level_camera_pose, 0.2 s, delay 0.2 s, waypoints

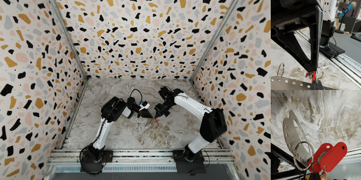R 169 739 372, -43 88 -21, 67 16 -72, 2. L 136 755 379, 83 0 -56, -56 -15 -82, 2. Camera 874, 2 76 64, 100 -3 0
R542685343457588479567516428002 L534689345583500444444485418002

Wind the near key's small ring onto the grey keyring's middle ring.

R541683337431566471546509412000 L535689348586499449449484415000
